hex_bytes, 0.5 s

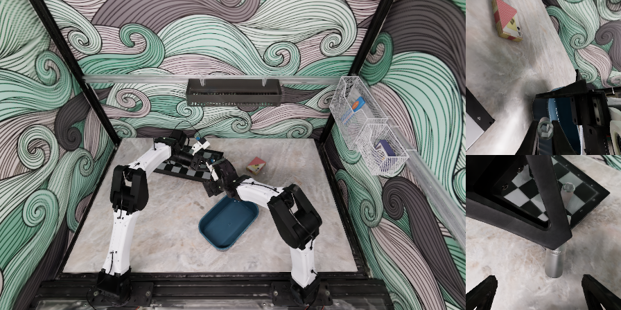R -71 809 540, -39 71 58, 82 0 57, 91. L -94 772 584, 90 41 -13, 29 -81 -51, 14. Camera 909, 0 76 65, 100 -1 0

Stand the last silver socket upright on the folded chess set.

7B6A8081F551765AEB00988B6A859EBA98FB8A3FFF
